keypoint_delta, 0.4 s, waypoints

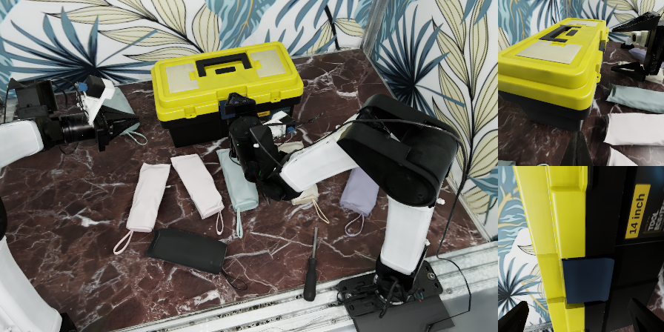R -33 576 528, -25 19 95, 5 98 -18, 94. L -261 567 503, 83 31 47, 50 -2 -87, 0. Camera 722, 0 83 56, 100 0 0

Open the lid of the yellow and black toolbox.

R497501504503500501503500501 L501501505504497495499497503
